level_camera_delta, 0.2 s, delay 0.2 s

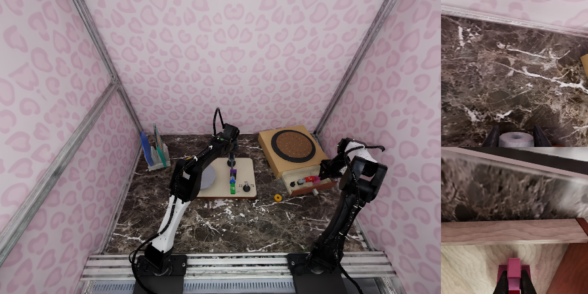R 526 851 505, -24 97 -4, 18 1 -98, 10. L 53 793 681, 22 75 63, 96 -27 -1, 31. Camera 888, -1 76 65, 100 1 0

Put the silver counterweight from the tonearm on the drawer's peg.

R472500494495497510497 L500493500501500499497
